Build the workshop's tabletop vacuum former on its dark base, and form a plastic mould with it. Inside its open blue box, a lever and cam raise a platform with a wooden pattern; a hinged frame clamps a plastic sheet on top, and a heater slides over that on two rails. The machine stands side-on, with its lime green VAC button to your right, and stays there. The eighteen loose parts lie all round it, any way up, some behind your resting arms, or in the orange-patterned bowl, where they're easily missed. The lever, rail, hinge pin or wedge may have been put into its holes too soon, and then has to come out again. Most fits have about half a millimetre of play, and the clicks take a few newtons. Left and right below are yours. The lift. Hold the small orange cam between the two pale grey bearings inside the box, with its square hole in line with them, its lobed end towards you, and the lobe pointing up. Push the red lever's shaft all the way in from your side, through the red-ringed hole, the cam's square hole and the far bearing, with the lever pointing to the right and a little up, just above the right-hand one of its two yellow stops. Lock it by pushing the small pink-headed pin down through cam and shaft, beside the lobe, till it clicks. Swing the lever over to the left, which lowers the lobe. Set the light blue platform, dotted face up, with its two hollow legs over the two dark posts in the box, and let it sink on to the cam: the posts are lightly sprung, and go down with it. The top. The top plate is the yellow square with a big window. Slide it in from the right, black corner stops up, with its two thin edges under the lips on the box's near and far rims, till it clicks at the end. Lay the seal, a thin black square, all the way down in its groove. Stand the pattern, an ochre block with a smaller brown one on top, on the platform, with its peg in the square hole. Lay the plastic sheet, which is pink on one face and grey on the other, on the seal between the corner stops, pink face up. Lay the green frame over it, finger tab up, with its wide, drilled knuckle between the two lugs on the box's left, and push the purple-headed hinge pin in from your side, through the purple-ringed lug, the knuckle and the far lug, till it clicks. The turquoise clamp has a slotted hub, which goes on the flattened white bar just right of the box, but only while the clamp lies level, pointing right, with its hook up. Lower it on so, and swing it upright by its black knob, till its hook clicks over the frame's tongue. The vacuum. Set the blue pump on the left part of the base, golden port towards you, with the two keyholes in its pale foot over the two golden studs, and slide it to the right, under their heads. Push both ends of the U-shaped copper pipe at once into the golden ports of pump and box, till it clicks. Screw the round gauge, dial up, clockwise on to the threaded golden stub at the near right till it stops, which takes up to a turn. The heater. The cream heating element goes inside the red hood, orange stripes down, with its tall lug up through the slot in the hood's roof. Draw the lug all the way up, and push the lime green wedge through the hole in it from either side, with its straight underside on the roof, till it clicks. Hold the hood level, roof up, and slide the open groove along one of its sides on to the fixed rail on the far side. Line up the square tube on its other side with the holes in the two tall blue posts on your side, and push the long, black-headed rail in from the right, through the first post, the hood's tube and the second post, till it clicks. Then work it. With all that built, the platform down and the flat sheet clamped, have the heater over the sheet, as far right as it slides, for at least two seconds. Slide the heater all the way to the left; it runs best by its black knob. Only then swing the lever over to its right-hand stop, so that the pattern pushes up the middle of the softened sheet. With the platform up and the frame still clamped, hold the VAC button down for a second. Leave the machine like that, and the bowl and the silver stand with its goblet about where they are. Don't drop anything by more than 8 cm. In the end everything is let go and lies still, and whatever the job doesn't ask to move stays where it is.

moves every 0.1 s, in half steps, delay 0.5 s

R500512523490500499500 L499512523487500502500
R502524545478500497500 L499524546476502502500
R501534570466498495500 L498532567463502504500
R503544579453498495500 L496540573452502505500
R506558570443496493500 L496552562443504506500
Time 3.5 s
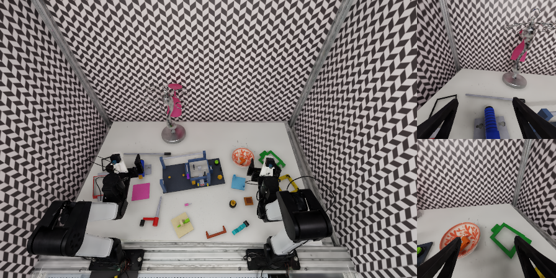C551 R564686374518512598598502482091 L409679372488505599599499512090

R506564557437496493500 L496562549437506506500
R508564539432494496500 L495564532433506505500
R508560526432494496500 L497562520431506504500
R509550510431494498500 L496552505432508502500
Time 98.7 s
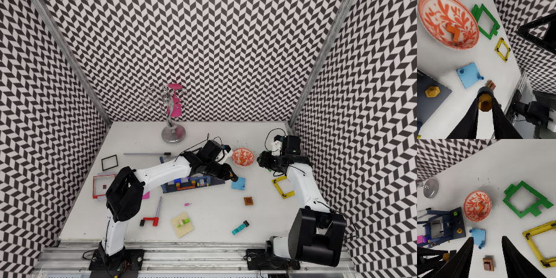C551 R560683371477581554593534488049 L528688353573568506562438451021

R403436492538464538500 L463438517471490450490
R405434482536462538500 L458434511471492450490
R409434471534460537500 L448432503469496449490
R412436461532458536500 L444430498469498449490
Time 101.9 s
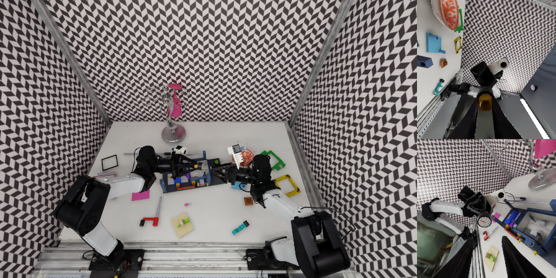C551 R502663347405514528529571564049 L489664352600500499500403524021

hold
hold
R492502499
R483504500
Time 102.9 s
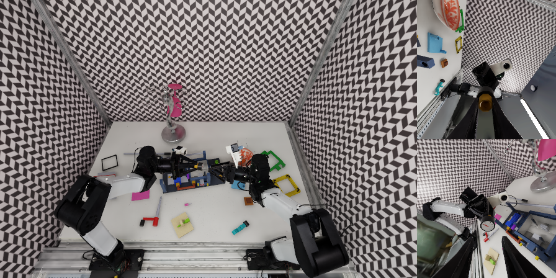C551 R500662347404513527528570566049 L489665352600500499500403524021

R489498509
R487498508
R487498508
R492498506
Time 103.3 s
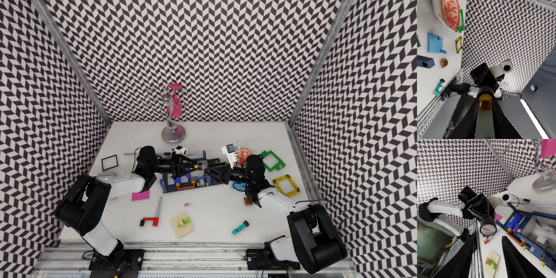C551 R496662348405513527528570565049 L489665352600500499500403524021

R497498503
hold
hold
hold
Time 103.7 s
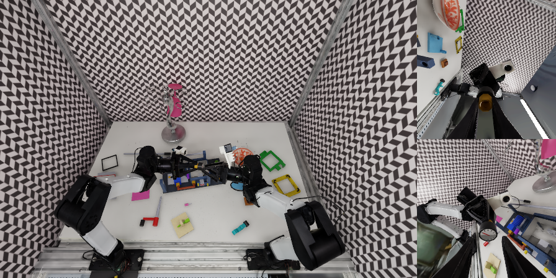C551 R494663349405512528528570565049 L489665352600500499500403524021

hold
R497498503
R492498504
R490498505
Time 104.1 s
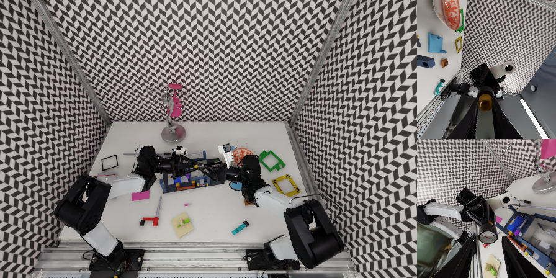C551 R493663349405512529529570565049 L489665352600500499500403525021

R489502507
R492504506
R497504503
hold
hold
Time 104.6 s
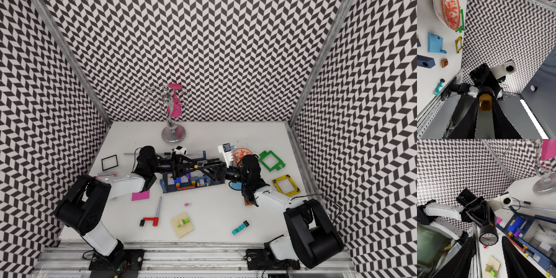C551 R492662349405512529529570565049 L489665352600500499500403525021

hold
R500502500500502500493
R500502500500502500493
R500502500498500499495
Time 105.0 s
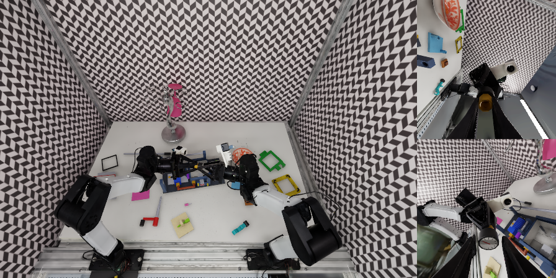C551 R491662350405512529529570565049 L489665352600500499500403525021

hold
R501504498
hold
R500504500498500499494
R502504501498500499494
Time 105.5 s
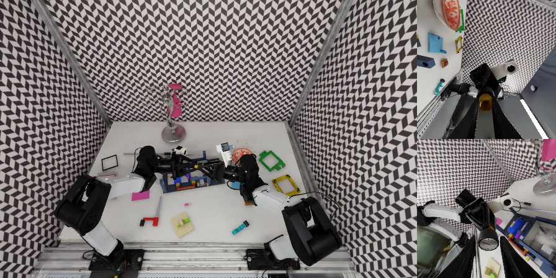C551 R491662350405512530529570565042 L489665352600500499500403524021

R502504501
hold
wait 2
R500504500498500499494
R500504500498500499494
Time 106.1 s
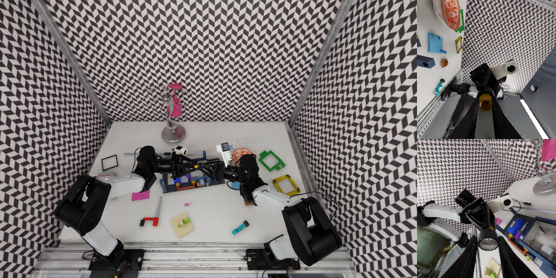C551 R491662350405512530529570565036 L489665352600500499500403524021

hold
hold
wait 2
R499500497500500500489
R501500498500500500490
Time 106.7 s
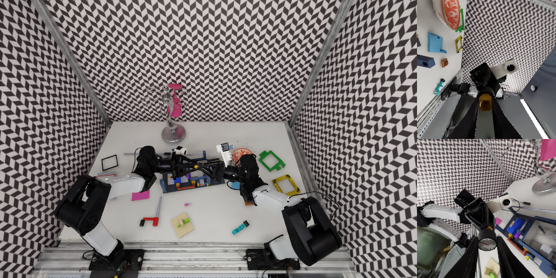C551 R491662350405512530530570565032 L489665352600500499500403524021

R501500498500500500491
R501500498500500500491
R501500498500500500491
hold
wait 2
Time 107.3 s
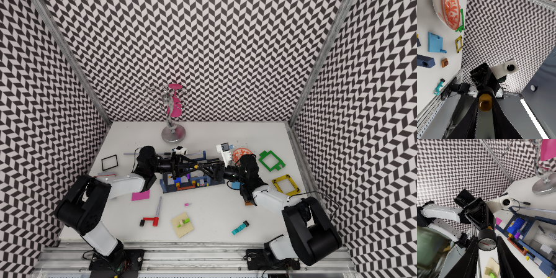C551 R491662350405512530530570565031 L489665352600500499500403524021

hold
L500498500500500500514
L500498500500500500513
L500498500500500500510
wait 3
L475500500
L455500502
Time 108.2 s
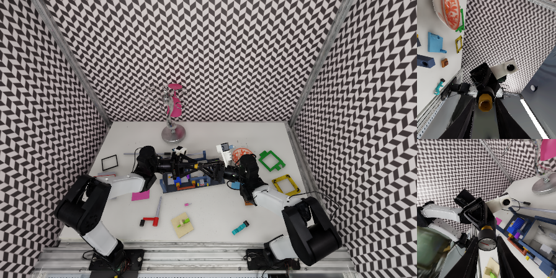C551 R491663350405512530530570565031 L489665352600500499500403524032

L443500500
L457502490
L467502480500508500500
L472502478500508500500
L467502480500506500500
L469502481
L475502481500506500500
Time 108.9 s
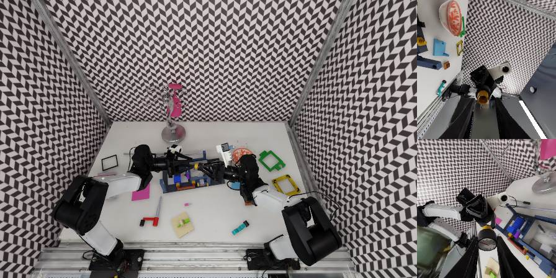C551 R491663350405512530530571564031 L483665355600500503500403524032

L477502481500506500500
L477502481
L477502481
L481502481
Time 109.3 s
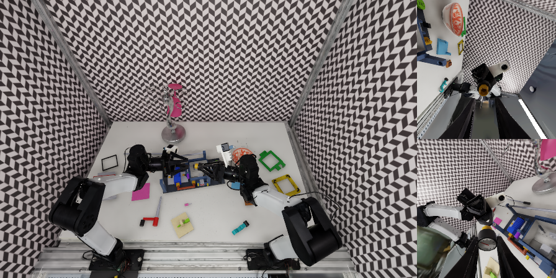C551 R491663350405512530530570564031 L479665355600500502500403525032

L488502481
L493502483
L495502484
L495502484
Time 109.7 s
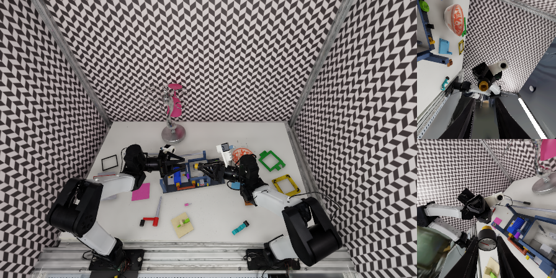C551 R491663350405512530530570565031 L476665355600500501500403525032

L494502487
L496498492
hold
hold
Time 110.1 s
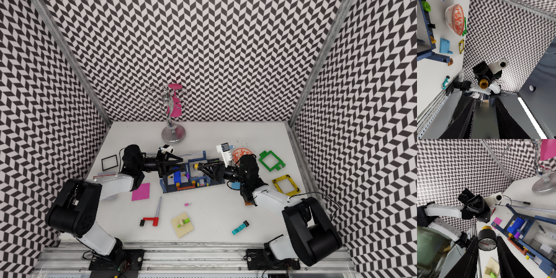C551 R491663350405512530530570565031 L475665354600500501500403525032

hold
hold
hold
R495510521496506494490
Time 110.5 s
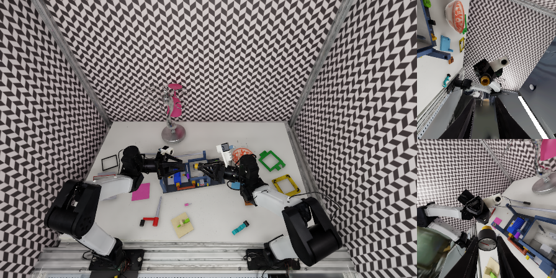C551 R491663350405512530530570565031 L474665352600500499500403524032

R491520545489512488490
R487534569482518477490
R483546587476522471490
R486546565479518474490
R491558558477518469490
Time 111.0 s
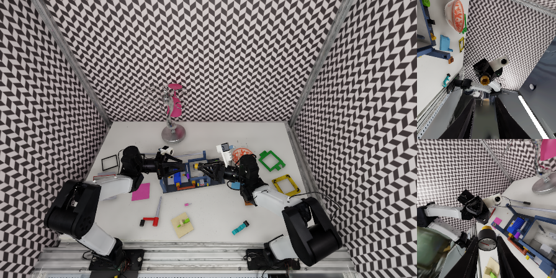C551 R491663350405512530530571564031 L474665352600500499500403524032

R495564558476518464490
R495562564474520459490
R500566561473520455490
R507572549473518450490
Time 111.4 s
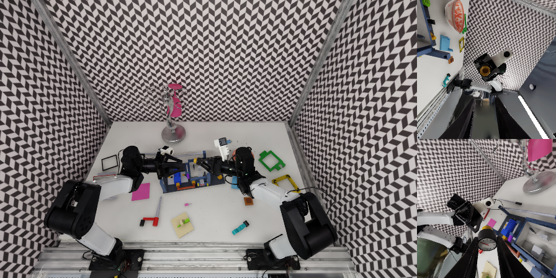C551 R490665359409522536540572557031 L474665352600500499500403524032

R514574539471514448490
R520574528472512446490
R526574517470510445490
R530570506471506443490
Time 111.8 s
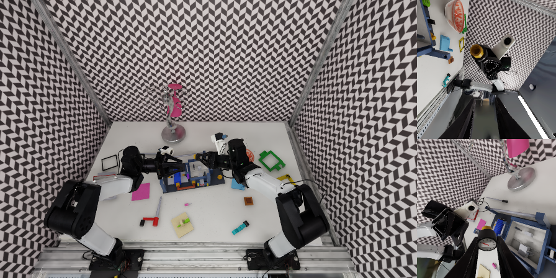C551 R489671369417539540555570546031 L474665352600500499500403524032

R534566499471504443490
R539562490471502443490
R544558483471500443490
R546554476471498442490
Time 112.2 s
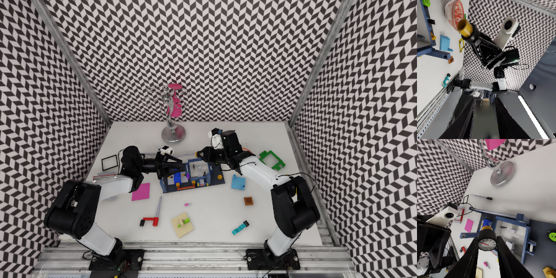C551 R490678376431560540572560534031 L474665352600500499500403524033

R550550471469494441490
R554550466469492441490
R560554461469490443490
R562558456469488443490
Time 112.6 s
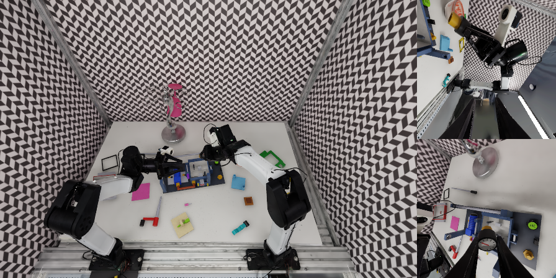C551 R494684378449579534586545526031 L474665352600500499500403524033

R562560454467488442490
R560556455468486445490
R557552458471484450490
R548542464474486457490
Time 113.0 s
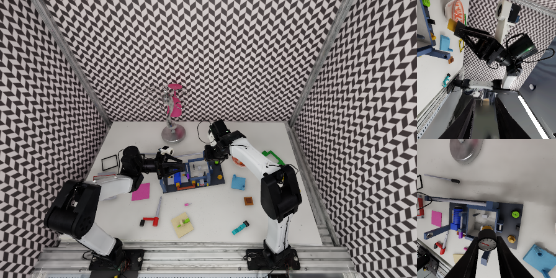C551 R500689376469592525594525523031 L474665352600500499500403524033

R535538472481490468490
R524536481486492478490
R516536484489494483490
R513540486488494485490
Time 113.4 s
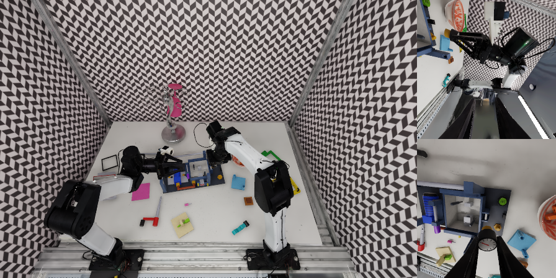C551 R507696371490599512596506526031 L474665352600500499500403524033

R514546484488496485490
R512544485487496487490
R509540486489496488490
R505536491491498490490
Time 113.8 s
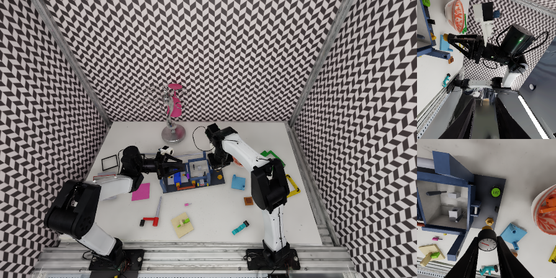C551 R512699368502600507595497530031 L474665352600500499500403524033

R505536491492498491490
R506538489492498491490
R504536489491498490490
R503530491492498491490
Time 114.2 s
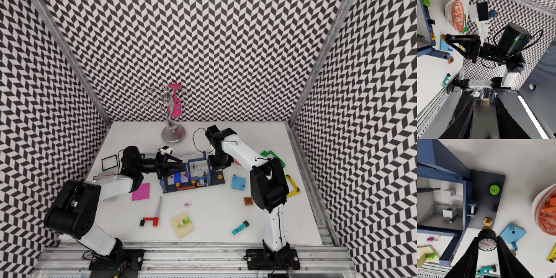C551 R513702367504600505595495531031 L474665352600500499500403524033

R503526492492498493490
R504524493492498493490
R505524491492498493490
R505524491492498493490
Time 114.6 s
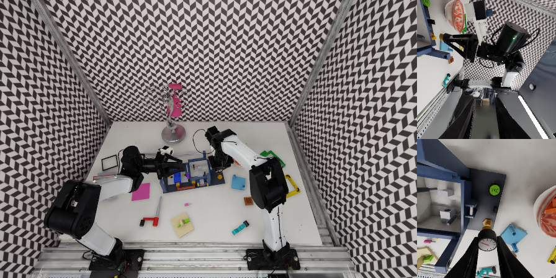C551 R513703367505600505595494532031 L474665352600500499500403524033

R505520491492498493490
R504512493496498494490
R502504494
R501498496
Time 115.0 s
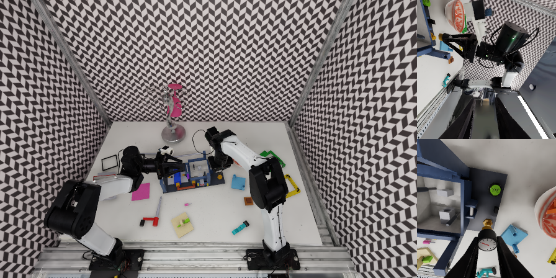C551 R513704367505600504595494532031 L474665352600500499500403524033

R501496496
R503498497
R503498499
hold
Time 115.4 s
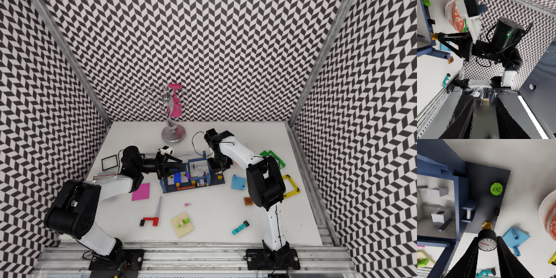C551 R513707367507600502594492533031 L474665352600500499500403524033

hold
R503500497499502502490
R508502494
R508502496
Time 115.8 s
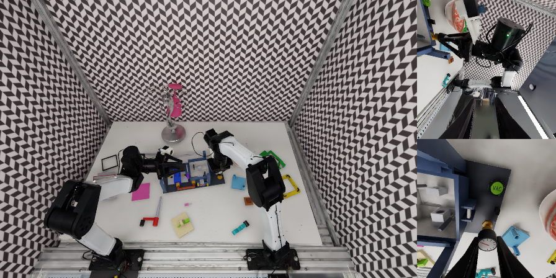C551 R513707366508600502594492533031 L474665352600500499500403524033

R504496501
R498490506504502506490
R498490506504502506490
R498490506504502506490
R498488506504502506490
R499488504
R499488504
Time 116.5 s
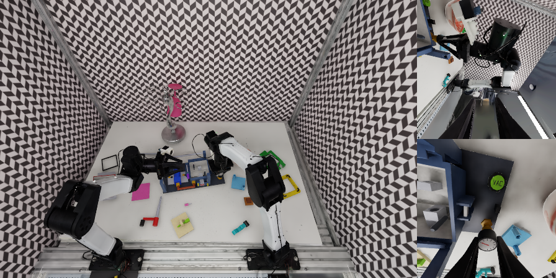C551 R514709365509600500594491533031 L474665352600500499500403524033

R499490504
R499494504
hold
hold
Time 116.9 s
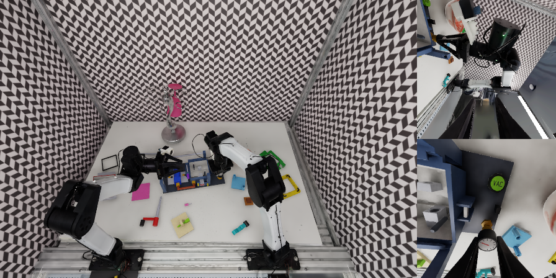C551 R514709365509600500594492533031 L474665352600500499500403524033

hold
hold
R499502502
R499504502
